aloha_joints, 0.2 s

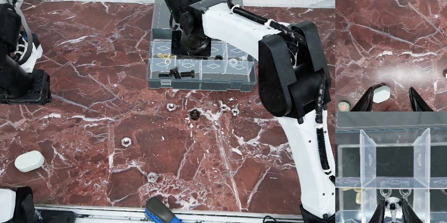R joints 33 135 113 -45 9 30, 479 -32 49, 41 7 -91, 3 -100 -6, 21. L joints 1 69 56 -61 1 1, 247 305 143, 28 0 -96, 0 -100 0, 49. Camera -124 -5 708, 53 3 -85, 5 -100 0
[0.026, 1.206, 0.986, -1.058, 0.009, 0.009, 0.52, 0.575, 2.359, 1.971, -0.781, 0.162, 0.519, 0.23]

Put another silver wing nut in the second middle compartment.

[0.026, 1.206, 0.986, -1.058, 0.009, 0.009, 0.53, 0.570, 2.360, 1.965, -0.768, 0.170, 0.524, 0.09]
